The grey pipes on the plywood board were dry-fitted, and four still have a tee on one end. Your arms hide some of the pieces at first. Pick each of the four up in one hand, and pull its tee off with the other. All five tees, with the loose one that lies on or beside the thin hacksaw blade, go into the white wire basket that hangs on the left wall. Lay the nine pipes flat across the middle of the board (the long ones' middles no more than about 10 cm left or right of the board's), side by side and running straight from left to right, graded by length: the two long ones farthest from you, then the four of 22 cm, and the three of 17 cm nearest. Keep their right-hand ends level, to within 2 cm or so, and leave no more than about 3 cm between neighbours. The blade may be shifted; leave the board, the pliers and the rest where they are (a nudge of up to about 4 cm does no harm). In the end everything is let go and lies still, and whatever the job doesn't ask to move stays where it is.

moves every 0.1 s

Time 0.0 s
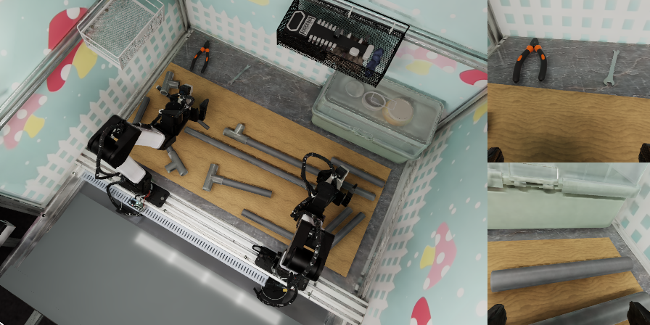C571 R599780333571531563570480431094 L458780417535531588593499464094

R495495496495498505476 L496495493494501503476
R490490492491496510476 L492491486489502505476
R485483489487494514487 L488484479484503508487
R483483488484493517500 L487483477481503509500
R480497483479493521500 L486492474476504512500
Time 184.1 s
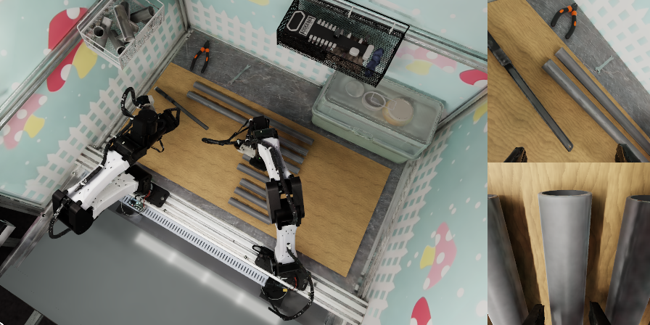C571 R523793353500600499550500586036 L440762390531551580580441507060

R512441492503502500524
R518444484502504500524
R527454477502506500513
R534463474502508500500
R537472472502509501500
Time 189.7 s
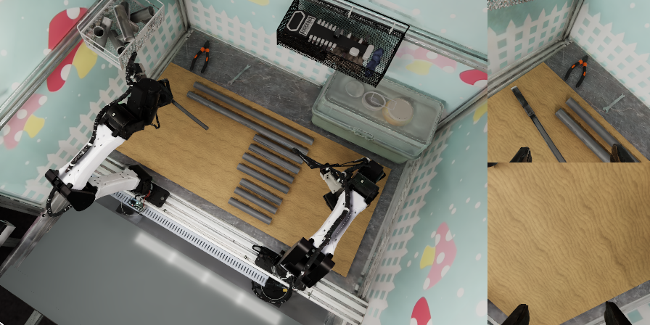C571 R583763310499599512587495548059 L436725398502550586592466518053

L487458511502492514500
L486458511502492514500
L486460511501492514500
L483461511500492513500
L482461511500492513500
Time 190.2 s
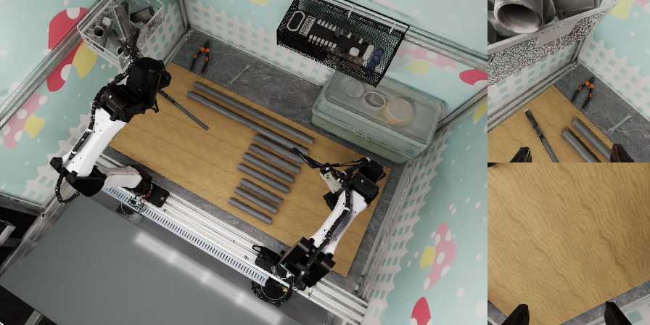C571 R584763310499599512587495548059 L435708404490547588594475524053

L477463512500493512500
L474465513500493512500
L469470514500495511500
L467473515499497509500
L473484514499499507500
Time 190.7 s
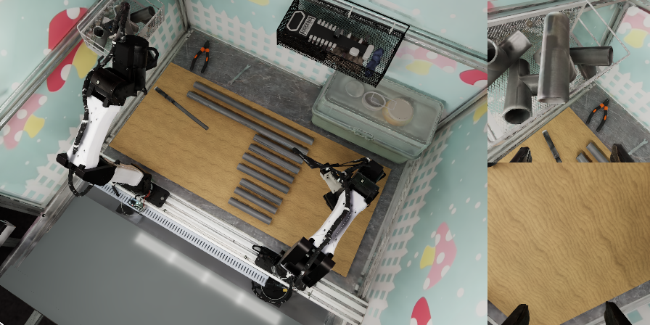C571 R584763310499599512587495548059 L426695409479543588593481532053

L484492513498502505500
L494499512498503504500
L497499512499503503500
L497496512500502502500
L496494512
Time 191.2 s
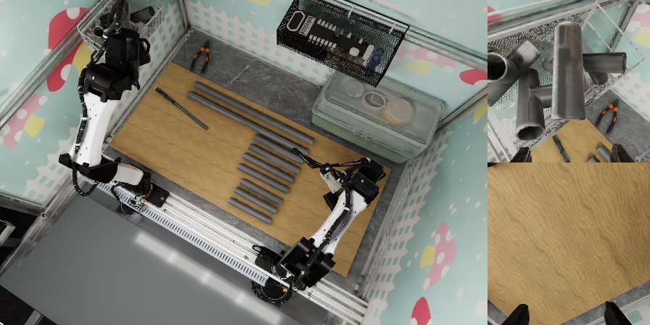C571 R583764310499599512587495548059 L421695413477545586594486532053

L496493513
L497492511503502500500
L499492508503502500500
L500492506503501500500
L500493505
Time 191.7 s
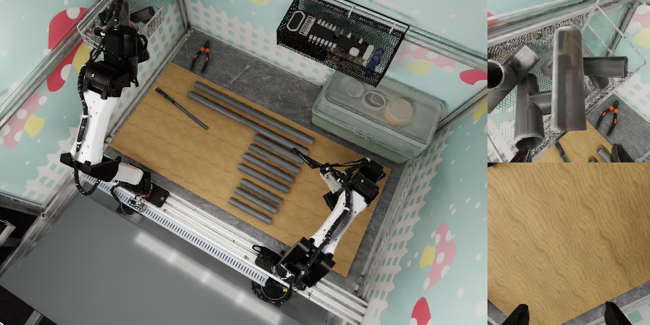C571 R583764310499599512587495548059 L420695415478545586594486531053

L499493504
L499494504
L499494504
L499495503
L500497502
hold
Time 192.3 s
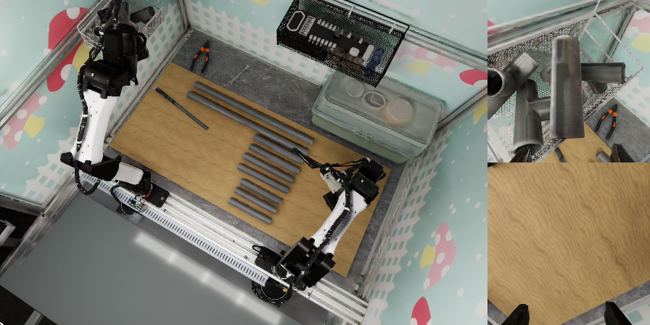C571 R583764310499599512587495548059 L420693416478544587594486531053

hold
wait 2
L498503507499501499500
L495506514
L494509521499501497500
L497511524499502497500
